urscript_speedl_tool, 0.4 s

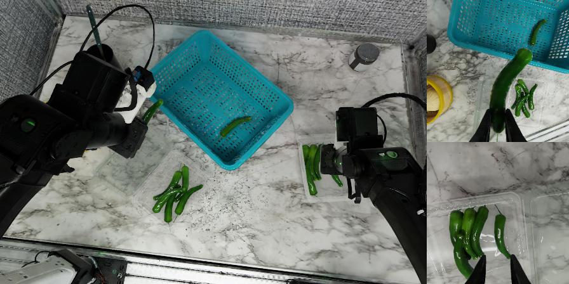R 306 660 156, 24 93 28, 97 -22 -9, 26. L -157 522 184, 19 92 33, 86 1 -51, 16. Camera 756, 0 96 29, 100 0 0

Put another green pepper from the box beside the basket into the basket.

speedl(in_tool([0.031, -0.036, 0.023, 0.01, -0.03, 0.55]), a=5) # right
rq_move(201) # right
speedl(in_tool([0.178, -0.010, 0.133, -0.05, 0.26, 0.37]), a=5) # left
rq_move(215) # left
